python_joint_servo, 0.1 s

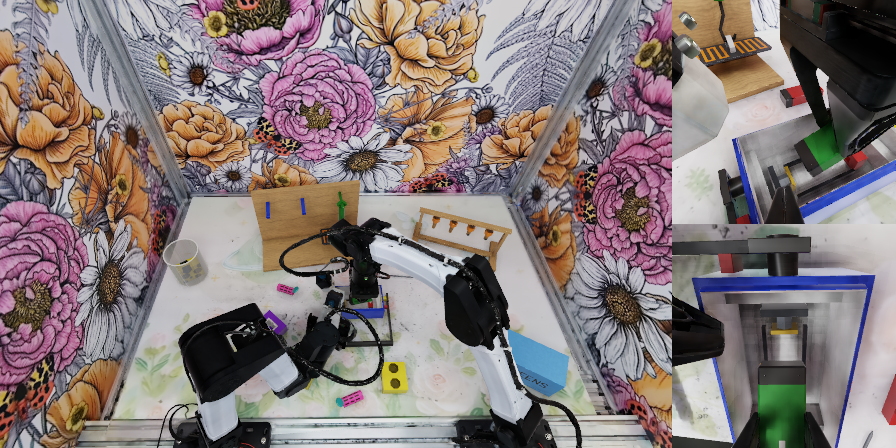R joints 42 129 110 -72 0 -48, 318 -8 66, 0 0 -100, 100 1 0, 25. L joints -55 103 19 62 -31 -11, 281 52 61, 88 -35 -32, -37 -93 -2, 0. Camera -134 67 880, 65 -1 -76, -1 -100 0
right.servo_j([0.737, 2.248, 1.916, -1.255, -0.008, -0.836])
right.gripper.move(0.025)
left.servo_j([-0.955, 1.793, 0.339, 1.074, -0.539, -0.193])
left.gripper.move(0.000)

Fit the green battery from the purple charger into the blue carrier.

right.servo_j([0.731, 2.258, 1.899, -1.215, -0.022, -0.851])
right.gripper.move(0.015)
left.servo_j([-0.956, 1.875, 0.331, 1.178, -0.545, -0.203])
